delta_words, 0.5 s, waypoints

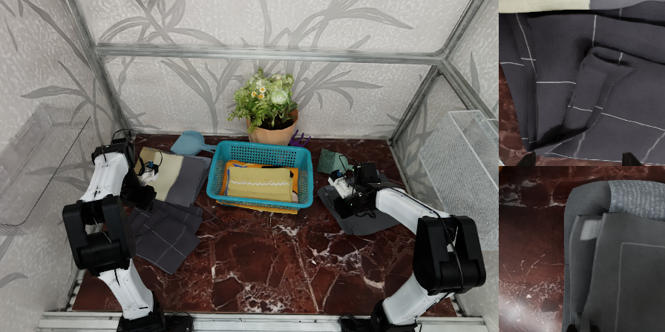R 322 835 488, -19 92 35, 90 2 43, 9. L -323 779 452, 0 100 -1, 95 0 -31, 56. Camera 891, 2 78 62, 100 -2 0

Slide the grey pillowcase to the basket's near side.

R right 3 up 13 away 3 tipaway 2 close 9 L right 0 open 1
